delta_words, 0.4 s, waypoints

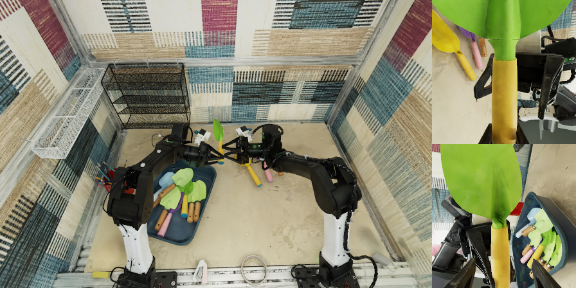R 33 692 540, -99 11 6, 12 99 9, 63. L 6 693 506, 96 29 -1, 28 -95 -13, 24. Camera 876, -1 77 64, 100 1 0

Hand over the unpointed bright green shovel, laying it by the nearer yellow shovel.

R left 15 up 7 away 5 tipaway 2 cw 1 tipleft 1 open 1 L right 2 up 1 near 1 tipaway 0 close 24
